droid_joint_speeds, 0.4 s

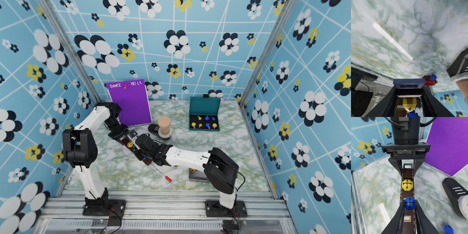R joints 63 106 75 -4 8 7, 265 160 162, 49 66 -57, 79 -61 -3, 20. L joints -2 113 96 -85 17 -52, 322 247 115, -23 -28 -93, 79 -62 -1, 40. Camera -110 -53 880, 63 1 -78, 1 -100 0

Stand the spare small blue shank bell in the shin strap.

[0.00, 0.00, 0.01, -0.02, -0.01, 0.00, 1.00, 0.00, 0.00, 0.00, 0.00, 0.00, 0.00, 1.00]
